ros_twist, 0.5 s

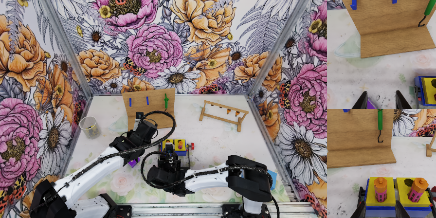R 247 36 119, 97 0 -26, 0 -100 1, 35. L 298 169 199, 76 7 -65, 2 -100 -9, 34. Camera -134 67 880, 65 -1 -76, -1 -100 0

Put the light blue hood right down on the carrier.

right_twist: {linear: {x: -0.020, y: -0.078, z: -0.002}, angular: {x: -0.16, y: 0.16, z: 0.22}}
right_gripper: {position: 0.093}
left_twist: {linear: {x: 0.000, y: 0.000, z: 0.000}, angular: {x: 0.00, y: 0.00, z: 0.00}}
left_gripper: {position: 0.034}
